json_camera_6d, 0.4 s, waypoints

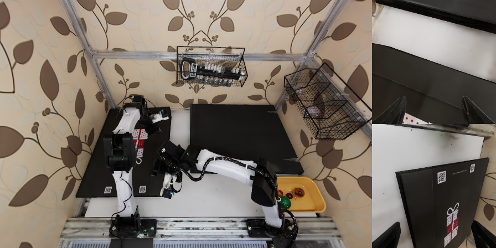R -112 236 763, -57 54 62, -82 -39 -41, 91. L -159 20 975, 47 35 81, 31 79 -52, 71. Camera 885, 1 -64 -77
{"right": {"position": [-0.112, 0.236, 0.763], "rotation": [-0.016, 0.744, -0.668, -0.824, -0.389, -0.413], "gripper": 0.091}, "left": {"position": [-0.159, 0.020, 0.975], "rotation": [0.825, -0.499, -0.265, 0.311, 0.793, -0.523], "gripper": 0.071}}

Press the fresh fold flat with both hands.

{"right": {"position": [-0.100, 0.214, 0.743], "rotation": [-0.014, 0.754, -0.657, -0.813, -0.391, -0.432], "gripper": 0.093}, "left": {"position": [-0.169, -0.009, 0.929], "rotation": [0.826, -0.487, -0.284, 0.313, 0.815, -0.488], "gripper": 0.093}}
